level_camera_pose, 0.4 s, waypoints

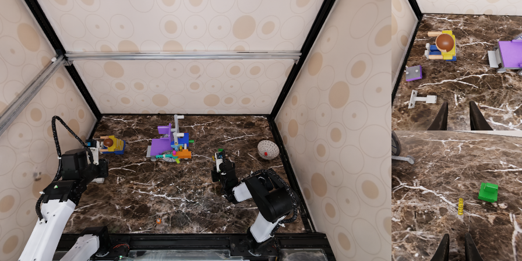R 114 855 465, -21 53 82, 97 0 25, 20. L -384 679 384, -5 66 75, 100 0 6, 27. Camera 888, 1 77 64, 100 -1 0
R529714366479553582597500525020 L404670346495566575600500506027

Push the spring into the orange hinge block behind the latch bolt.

R529713368482550585598500521021
